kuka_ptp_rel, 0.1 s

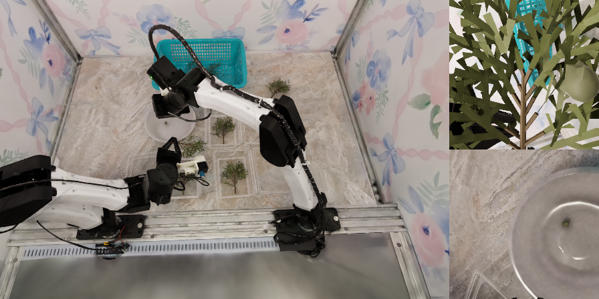R joints 53 122 113 -46 -5 35, 325 140 162, 28 50 -82, 37 -84 -39, 11. L joints -72 73 15 39 -66 85, 223 104 144, 98 -11 -16, -13 23 -96, 7. Camera -169 -39 838, 46 -2 -89, -4 -100 0

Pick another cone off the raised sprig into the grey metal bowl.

R: PTP_REL {A1 0.12, A2 3.02, A3 2.73, A4 0.07, A5 0.68, A6 -1.91}
R: GRIP(0.0)
L: PTP_REL {A1 -0.04, A2 0.05, A3 0.13, A4 -0.24, A5 -0.13, A6 -4.86}
L: GRIP(0.0)
